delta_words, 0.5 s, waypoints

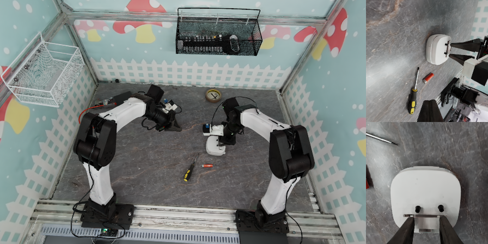R 197 810 451, -22 98 3, 13 -1 99, 28. L -2 741 473, 75 66 -10, 65 -75 -6, 2. Camera 875, 2 82 57, 100 -2 0

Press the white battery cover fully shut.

R right 7 down 8 near 3 tipnear 3 cw 2 tipright 13 close 1 L right 0 tipaway 0 open 1
